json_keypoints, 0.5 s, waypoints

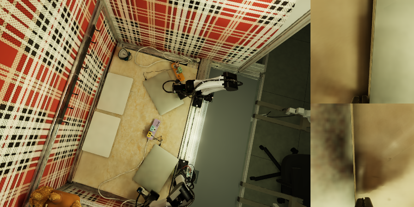R 132 -262 26, 5 5 -100, -72 -69 -7, 3. L 163 499 14, -2 -5 -100, -31 -95 6, 2. Camera 253 89 1406, 5 -17 -98, -96 -26 0
{"right": {"points": [125.8, -267.6, 145.9, 140.4, -254.3, 27.0, 124.2, -270.0, 25.4]}, "left": {"points": [165.2, 505.4, 133.4, 159.4, 488.6, 14.2, 166.2, 509.7, 13.0]}}

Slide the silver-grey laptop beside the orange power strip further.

{"right": {"points": [132.5, -259.6, 138.0, 146.3, -246.4, 19.0, 129.3, -262.4, 17.5]}, "left": {"points": [163.1, 497.6, 134.3, 156.1, 479.8, 15.3, 163.4, 501.8, 13.8]}}
